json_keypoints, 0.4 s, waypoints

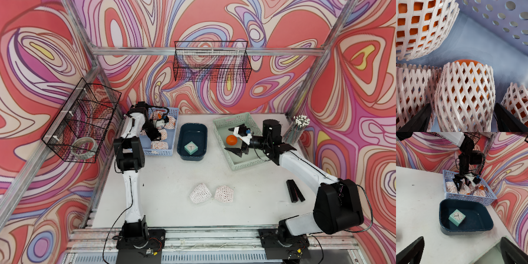R 354 -82 242, 35 90 -27, 92 -27 30, 88. L 537 308 53, 23 -22 -95, -86 -50 -9, 79. Camera -130 63 885, 63 0 -77, -1 -100 0
{"right": {"points": [311.6, -190.0, 273.4, 304.3, -67.8, 225.5, 402.9, -96.7, 257.7]}, "left": {"points": [509.1, 334.0, 166.3, 494.9, 282.8, 47.9, 579.5, 332.6, 57.3]}}

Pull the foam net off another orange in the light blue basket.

{"right": {"points": [306.5, -189.0, 275.4, 297.8, -66.4, 228.3, 396.7, -94.0, 262.3]}, "left": {"points": [509.8, 333.8, 161.8, 494.8, 282.7, 43.5, 579.4, 332.4, 52.4]}}
